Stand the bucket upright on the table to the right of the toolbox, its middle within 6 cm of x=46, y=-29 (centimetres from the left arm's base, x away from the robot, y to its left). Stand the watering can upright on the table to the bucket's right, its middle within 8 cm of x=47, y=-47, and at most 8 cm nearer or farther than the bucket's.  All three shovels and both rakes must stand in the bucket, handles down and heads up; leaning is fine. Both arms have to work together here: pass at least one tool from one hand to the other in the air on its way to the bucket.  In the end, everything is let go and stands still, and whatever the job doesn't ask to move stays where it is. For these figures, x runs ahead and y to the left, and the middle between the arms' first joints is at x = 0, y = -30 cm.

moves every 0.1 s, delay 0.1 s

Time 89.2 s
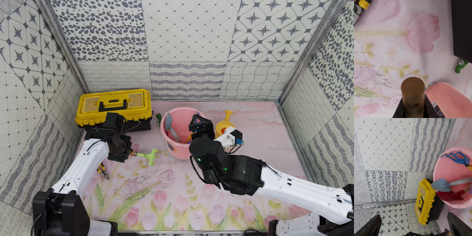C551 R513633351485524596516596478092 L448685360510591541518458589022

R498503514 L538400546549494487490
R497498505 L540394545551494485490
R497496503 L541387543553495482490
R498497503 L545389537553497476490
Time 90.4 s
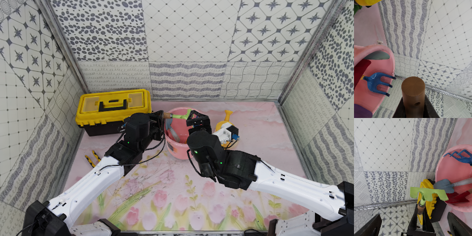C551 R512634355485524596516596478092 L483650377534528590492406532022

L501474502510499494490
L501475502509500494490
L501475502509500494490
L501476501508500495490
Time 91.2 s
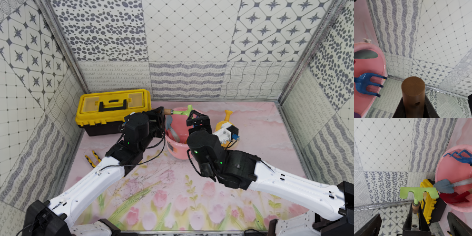C551 R512634355486524596516596478092 L484645378535519592488404525022

L499495499
L499497499
L499498499
hold
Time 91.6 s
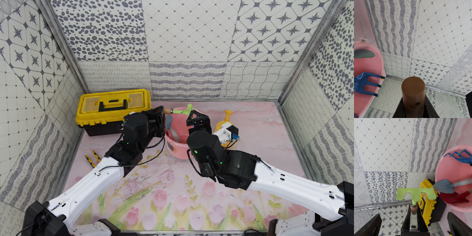C551 R512634355486524596516596478092 L484644378535518592487404524022

hold
hold
hold
R495499506500497502500
R489498512501495503500
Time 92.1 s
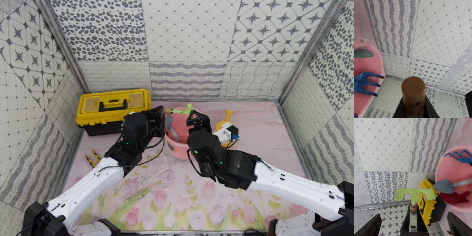C551 R512634355485525596516596478092 L483644378535518592487404524022

R487500519501495503500
R486501521501495502500
R488502521501496501500
R491502521501497501500
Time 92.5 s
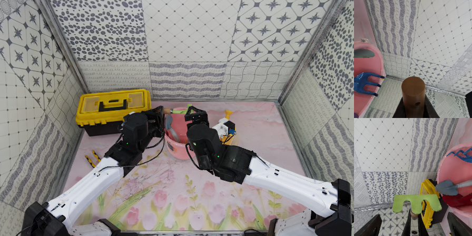C551 R510636362484525596515596478092 L483644378535518592487404524022

R493502520
R494502520501498500500
R495502516501499500500
R496502513501500500500
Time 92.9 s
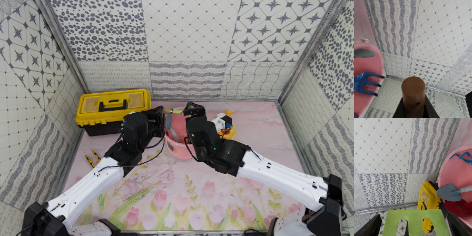C551 R510638369485525596516596477092 L483644378535518592487404524022

R498500507
R499499503500500500500
R499497501501500500460
R498497500501499500460
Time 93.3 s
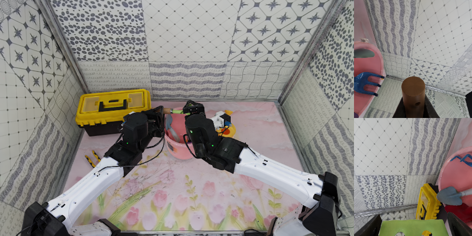C551 R510638371486525596516596477075 L483644378535518592487404524022

R498500499500499500460
R498499499500499500460
R498500500500499500460
R498500500500499500460
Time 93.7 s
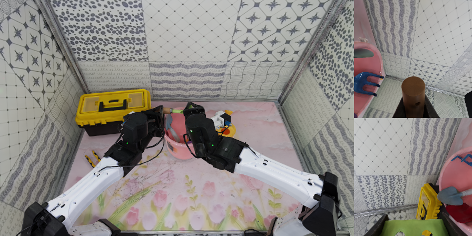C551 R510639371486525596516596477072 L483643378535518592487404524022

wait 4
L500501500500500501540
L501501500500500501540
L501501500500500500538
R501498500 L500501500500500500509
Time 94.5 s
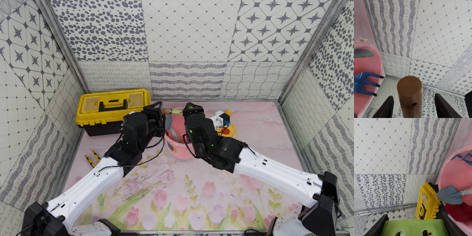C551 R509639371485526595517596477072 L483643378535518592487404524064

R502496500
R502496500
R502496500
R502497499
R502497499 L497504494498500501500
R502498500 L493508488497499503500
R502498500 L487509473495499504500
